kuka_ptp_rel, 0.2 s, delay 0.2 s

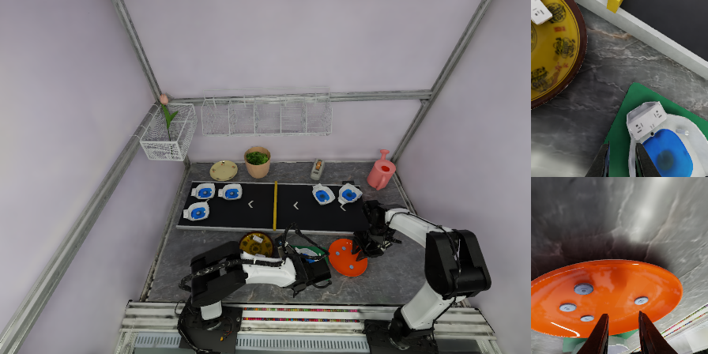R joints 10 102 61 -61 -18 79, 241 -212 43, -24 27 -93, -93 -34 14, 25. L joints -70 99 54 -35 -38 -97, 202 44 52, 61 8 -79, 43 -87 24, 21. Camera -100 89 894, 64 8 -76, 9 -100 -3

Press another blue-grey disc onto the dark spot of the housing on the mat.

R: PTP_REL {A1 0.08, A2 -0.10, A3 -0.05, A4 -0.08, A5 0.16, A6 0.05}
R: GRIP(25.3)
L: PTP_REL {A1 0.10, A2 0.06, A3 0.33, A4 -0.52, A5 0.31, A6 -0.22}
L: GRIP(21.0)
